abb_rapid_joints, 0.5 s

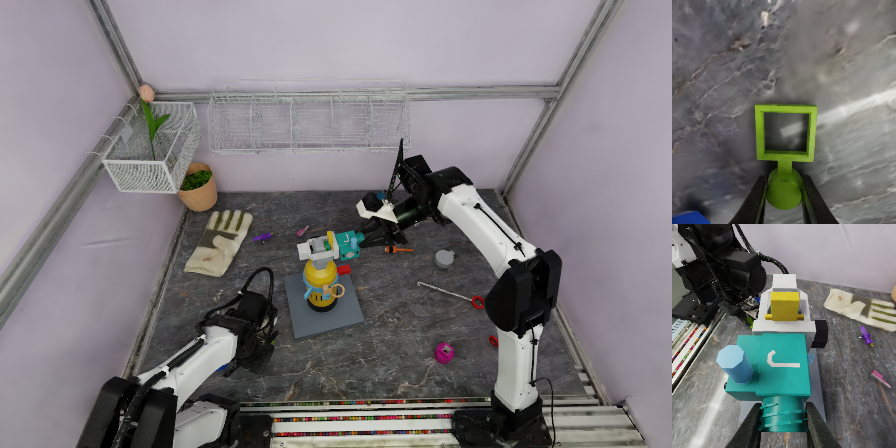R joints 23 118 118 -74 -57 -73, 348 -5 266, -19 84 -51, 97 23 2, 33. L joints -17 67 25 -41 -4 7, 162 260 17, 12 1 -99, -40 -92 -6, 23. Camera -110 67 878, 63 -2 -77, -2 -100 0
T_ROB_R: MoveAbsJ [23.0,118.1,118.2,-74.2,-57.3,-73.2], vmax, fine, tool0;
T_ROB_R: g_MoveTo 32.7;
T_ROB_L: MoveAbsJ [-16.5,66.9,25.3,-41.4,-4.1,7.0], vmax, fine, tool0;
T_ROB_L: g_MoveTo 23.2;

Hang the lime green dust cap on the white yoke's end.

T_ROB_R: MoveAbsJ [23.2,118.6,118.3,-73.9,-58.0,-73.4], vmax, fine, tool0;
T_ROB_R: g_MoveTo 0.0;
T_ROB_L: MoveAbsJ [-16.8,63.3,30.3,-50.7,-3.3,6.5], vmax, fine, tool0;
T_ROB_L: g_MoveTo 0.0;
